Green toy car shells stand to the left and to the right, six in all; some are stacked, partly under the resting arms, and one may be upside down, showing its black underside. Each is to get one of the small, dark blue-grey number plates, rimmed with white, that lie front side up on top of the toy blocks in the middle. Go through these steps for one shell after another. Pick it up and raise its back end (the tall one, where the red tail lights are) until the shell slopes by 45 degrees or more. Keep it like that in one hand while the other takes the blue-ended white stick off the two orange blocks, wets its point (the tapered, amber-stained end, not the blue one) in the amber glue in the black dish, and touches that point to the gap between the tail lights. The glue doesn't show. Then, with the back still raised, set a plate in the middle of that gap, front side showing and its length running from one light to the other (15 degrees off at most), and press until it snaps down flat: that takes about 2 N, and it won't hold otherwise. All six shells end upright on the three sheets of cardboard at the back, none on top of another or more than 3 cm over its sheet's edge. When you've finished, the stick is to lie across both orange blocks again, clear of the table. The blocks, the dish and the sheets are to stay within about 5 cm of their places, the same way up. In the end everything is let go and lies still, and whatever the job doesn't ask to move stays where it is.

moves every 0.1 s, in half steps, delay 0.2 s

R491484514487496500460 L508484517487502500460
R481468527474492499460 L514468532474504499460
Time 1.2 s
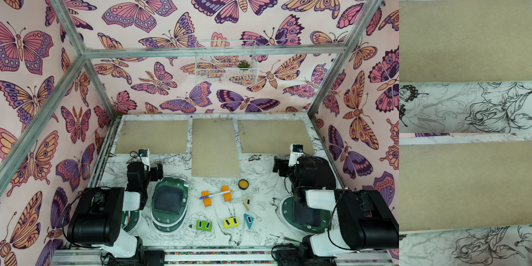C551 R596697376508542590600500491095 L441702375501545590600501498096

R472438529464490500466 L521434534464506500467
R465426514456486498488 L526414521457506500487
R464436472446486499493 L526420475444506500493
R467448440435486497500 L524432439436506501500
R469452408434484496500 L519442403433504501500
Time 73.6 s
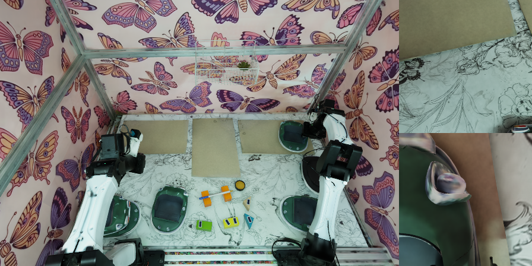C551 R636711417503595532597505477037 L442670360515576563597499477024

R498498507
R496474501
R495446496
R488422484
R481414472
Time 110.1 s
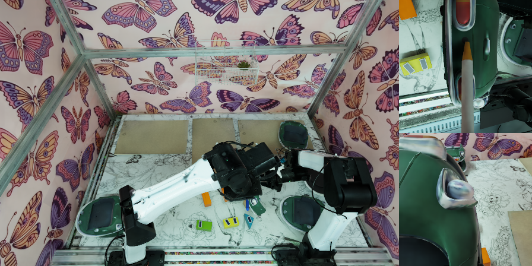C551 R549682343401512495495506600020 L535655317535592515593464500007

R508532494514492482490 L447474546538502491494
R507530492514492482490 L465496547537518492494
R507528492511492484490 L468528547534530499494
R505522494507494487490 L477528548536540498494
R505518494503496490490 L490520546536546495494
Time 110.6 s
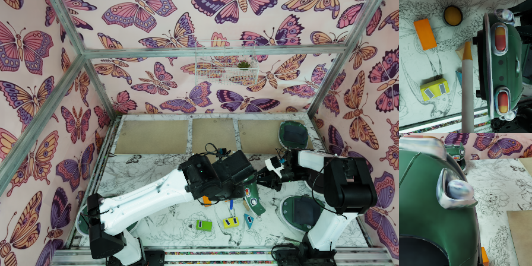C551 R549683343401515494494503600020 L525658320538588528593463492007

R504512495501498494490 L496518541537552492494
R502506496 L498518537534554492494
R499502496 L498518537534556492494
L501516537534556492494
L502516536536556490494
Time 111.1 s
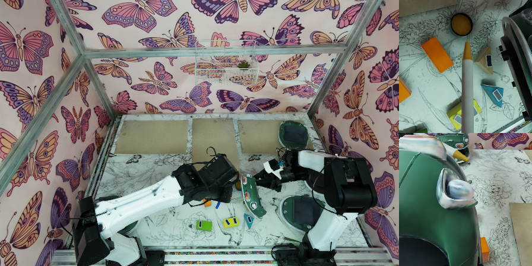C551 R549685342402520492492499600020 L521673326543586529587469463007

L504518535536556490494
L504518535537556492494
L505516536537556492494
L507518535537558492494
L505526536535558493494
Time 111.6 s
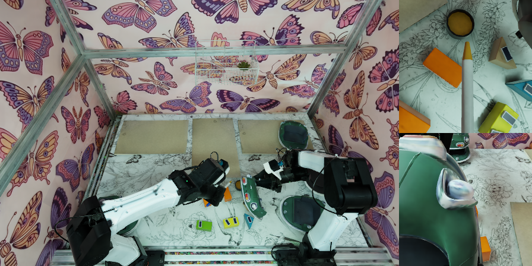C551 R549686342402520492492500600020 L518687331551583524571476434007

L505534536534558494494
L504540535532558496494
L506538534532558496494
L508534530531552494494
L508528527528544494494
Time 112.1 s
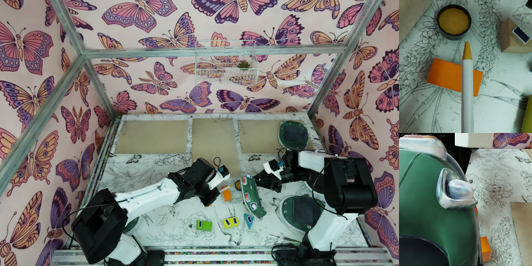C551 R549686342402520492492500600020 L516699336557580517546486412007

L509512521522532493494
L509504518517522492494
L509502518512514493494
L505506516509508496494
L503502513506504495494
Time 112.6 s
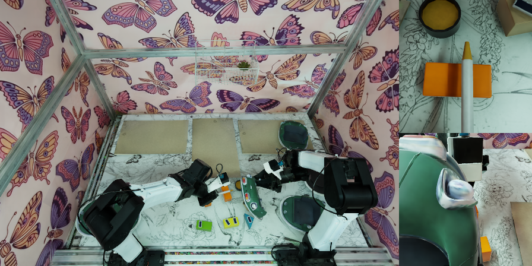C551 R549686342402520492492500600020 L517707338561578512526495404007

L501500514506502495494
L501498514505502496494
L502502516
L501504514
L500504513
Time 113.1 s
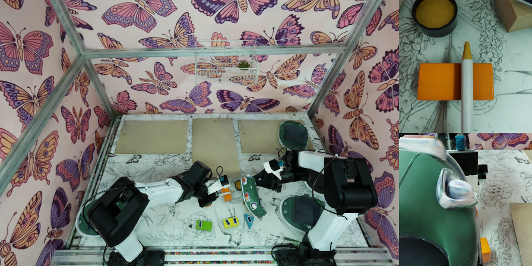C551 R549685342402519492492500600020 L517710338562577512523497403007

L500498513
L499496511
L496496511
L496496511
L496496511
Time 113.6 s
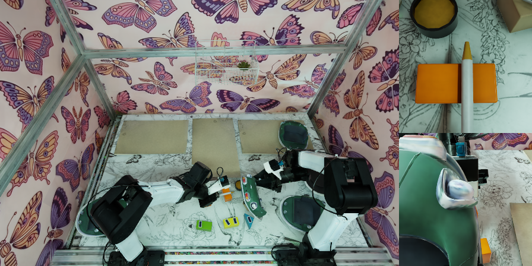C551 R549685342402519492492500600020 L518712338563576513523497403007

L494496509
L494496509
L498496507
L500496503
L501494502
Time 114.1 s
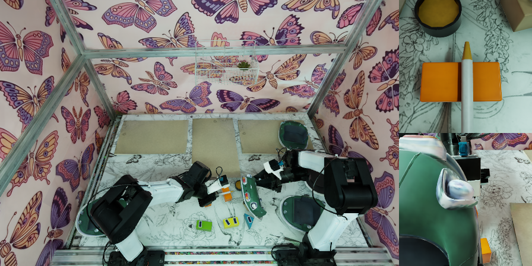C551 R549685342402519492492500600020 L517712339563576513523498403007

L501496502
L501496502
L501496502
L502496503
L502496503
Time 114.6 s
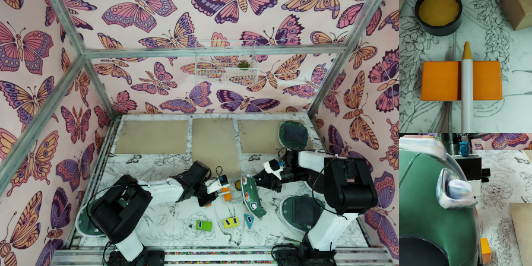C551 R549685342402519492492500600020 L517712339563577513523497403007

L502496503
L502496503
L502496503
L502496503502498499518
L502498503502498499518
L502498503502498499514
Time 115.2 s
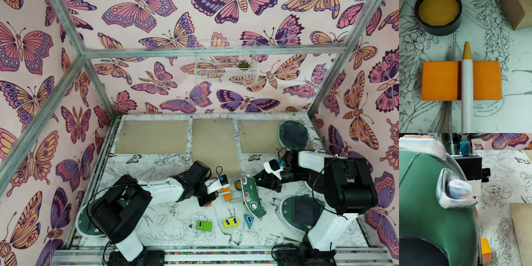C551 R549685342402519492492500600020 L517712339563577512523497403008

hold
hold
hold
L500474500
L500450500
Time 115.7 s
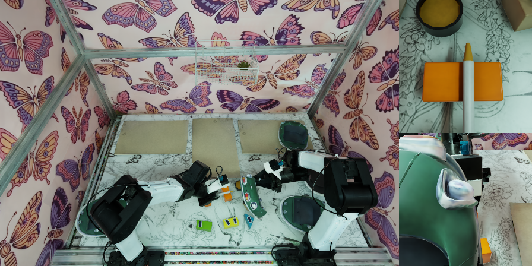C551 R549685342402519492492500600020 L517711340563577513523498403024

L496434495498496501500
L496426491497492502500
L483452475489480509500
L474482462479470516500
L467502450474460522500
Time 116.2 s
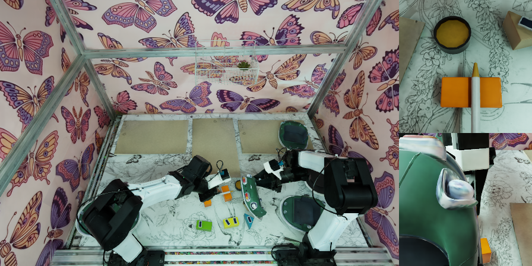C551 R549685342402519492492500600020 L518702341564575517526499403024

L464508450473454523500
L462506454474450525500
L460504458475448524500
L460502460475446524500
L460500460475446524500
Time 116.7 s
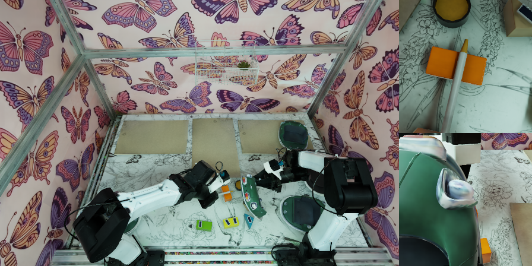C551 R549685342402519492492500600020 L514701333551584519547492412024

L458498462477446525500
L456498458477446525500
L454500457477446525500
L452504454478446527500
L450506455476446528500
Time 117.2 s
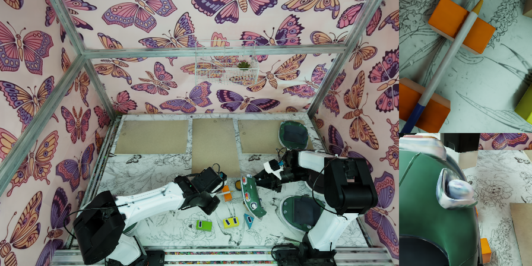C551 R549685342402519492492500600020 L510701326534592519571488431024

L450506455476446528500
L449510453476446531500
L447512450474446532500
L448512452474450532500
L449510456478454530500
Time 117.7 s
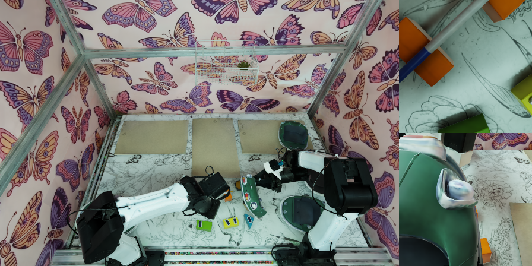C551 R549685342402519492492500600020 L506700319519597514589489456024

L454508462481462527500
L458508469487474523500
L462506471489478521500
L464506470487480520500
L466506468486478521500
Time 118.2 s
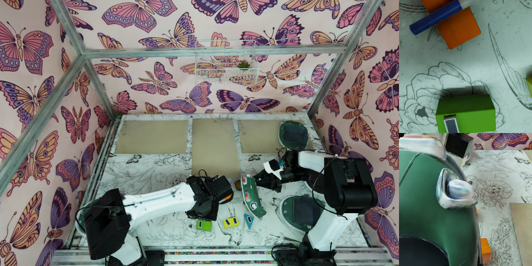C551 R549685342402519492492500600020 L503700314507599508598494479024

L466506468486478521500
L468504469486482521500
L471504472488488517500
L473502478489492516500
L474502479491496514500
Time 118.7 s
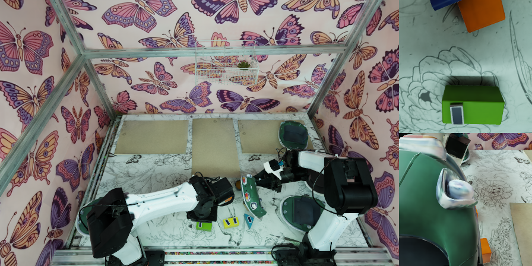C551 R549685342402519492492500600020 L501701312502600503600499491024

L475502481493498513500
L475504481493498513500
L478504484494500512500
L484502489496500508500
L490502493
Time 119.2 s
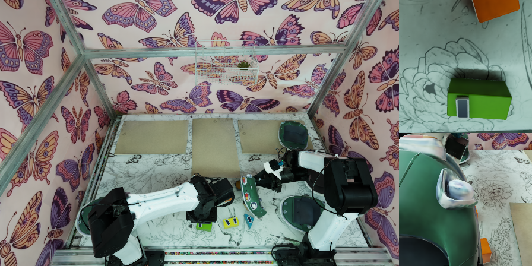C551 R549685342402519492492500600020 L499701310498600501600502493024

L495500496
hold
hold
hold
L501516502
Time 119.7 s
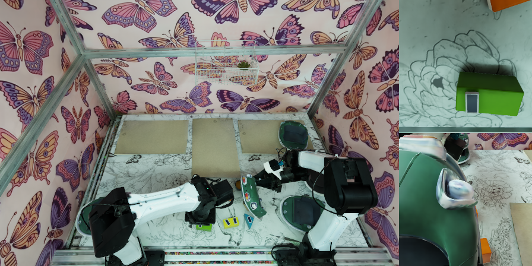C551 R549685342402519492492500600020 L498701309495600499600505493024

L502530503500498500500
L505538504
L506534505
L506530505
L506526505
L505528504
L502528503
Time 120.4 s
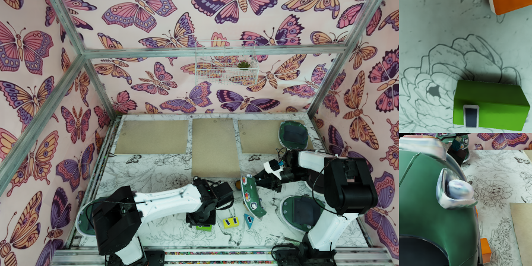C551 R549685342402519492492500600020 L498705309495600499600505494024

L502528503
L502528503
L502524503
L502518503
L502512503
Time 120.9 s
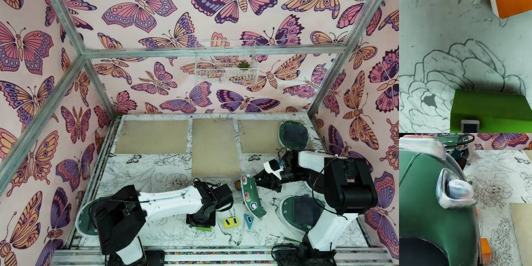C551 R549685342402519492492500600020 L498709309495600499600505494024

L502510503
L501510502
L498508501
L498506501
hold
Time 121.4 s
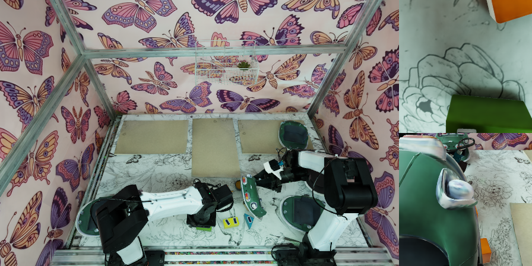C551 R549685342402519492492500600020 L498711309495600499600505494024

hold
L502502499500498500476
L500502500500498500476
L496502498501498502490
L496502501501500502490
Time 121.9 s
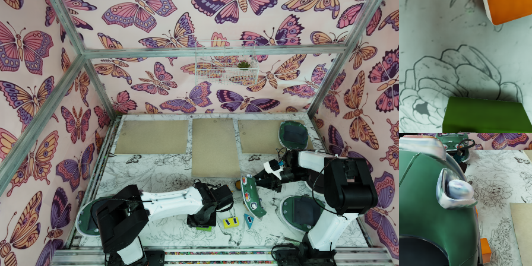C551 R549685342402519492492500600020 L499711310496600499600504494011

L496500498501500502490
L498476501
L502450503500500500490
L524424515498498494490
L552400528499498486490
L576390537499496478490
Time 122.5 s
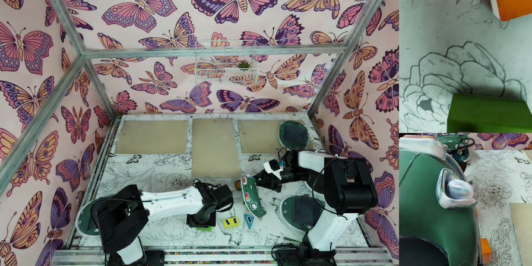C551 R549685342402519492492500600020 L499709309495600499600505495011

L579392540496496478490
L572398541493496478490
L566396537491496479490
L562388535492498476490
L561384537492500473490
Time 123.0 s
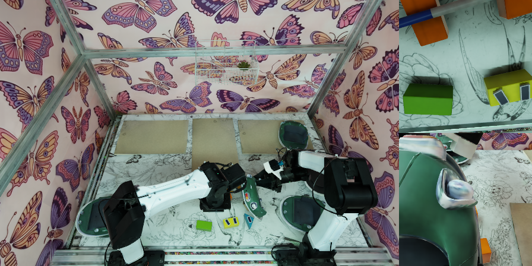C551 R549685342402519492492500600020 L516688319511599500599489499011

L557384532492500473490
L553386530493502475490
L556404517494504482490
L559422505494506489490
L541456494494506499490
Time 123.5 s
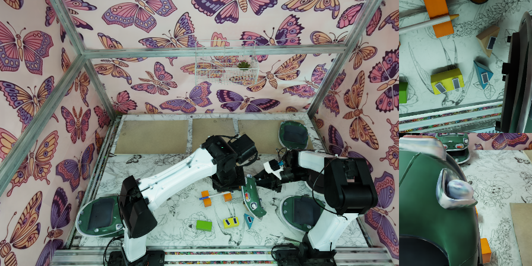C551 R549685342402519492492500600020 L530667328528596500596472502011

L523482487495504504490
L507496480495504506490
L508494484
L516490491500502500490
L514488495
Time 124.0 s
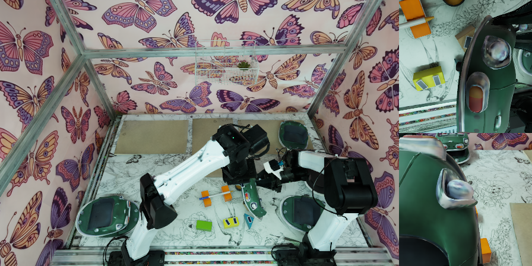C551 R549685342402519492492500600020 L536664328526596497596474502011

L510486497
L506484498
L504482499
L507484500504500495490
L507486500
